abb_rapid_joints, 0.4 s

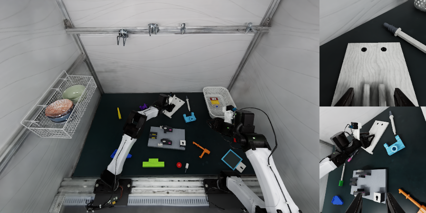R joints 0 49 52 -44 -25 29, 260 -237 255, 70 42 -58, -3 -79 -61, 31. L joints -29 151 116 3 11 8, 590 -53 35, 65 -56 -52, -67 -75 -2, 57. Camera -134 37 862, 65 1 -76, 0 -100 -1
T_ROB_R: MoveAbsJ [-0.1,48.9,52.5,-43.9,-25.0,28.9], vmax, fine, tool0;
T_ROB_R: g_MoveTo 30.6;
T_ROB_L: MoveAbsJ [-29.3,150.8,116.1,2.6,11.2,7.7], vmax, fine, tool0;
T_ROB_L: g_MoveTo 56.5;

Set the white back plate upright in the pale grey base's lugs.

T_ROB_R: g_MoveTo 30.9;
T_ROB_L: MoveAbsJ [-29.4,151.1,116.6,1.0,11.0,6.9], vmax, fine, tool0;
T_ROB_L: g_MoveTo 56.4;
